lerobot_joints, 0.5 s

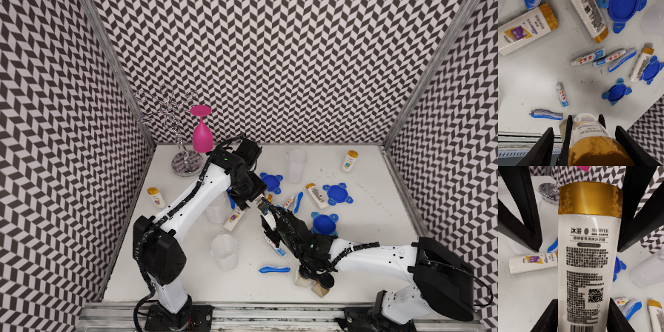R joints 60 88 46 14 29 -8, 283 27 155, 80 43 -42, 58 -74 35, 41. L joints -33 100 99 -72 12 -71, 307 71 201, 13 -33 -93, 58 -74 35, 61. Camera -112 75 887, 63 2 -78, 1 -100 -2
{"right_j1.pos": 60.4, "right_j2.pos": 87.9, "right_j3.pos": 45.7, "right_j4.pos": 14.3, "right_j5.pos": 29.1, "right_j6.pos": -8.5, "right_grip.pos": 43, "left_j1.pos": -32.6, "left_j2.pos": 99.6, "left_j3.pos": 98.8, "left_j4.pos": -71.5, "left_j5.pos": 12.1, "left_j6.pos": -70.8, "left_grip.pos": 65}

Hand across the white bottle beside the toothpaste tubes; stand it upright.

{"right_j1.pos": 60.4, "right_j2.pos": 88.1, "right_j3.pos": 45.9, "right_j4.pos": 13.6, "right_j5.pos": 28.9, "right_j6.pos": -8.5, "right_grip.pos": 40, "left_j1.pos": -32.6, "left_j2.pos": 99.6, "left_j3.pos": 98.8, "left_j4.pos": -71.5, "left_j5.pos": 12.1, "left_j6.pos": -70.8, "left_grip.pos": 60}
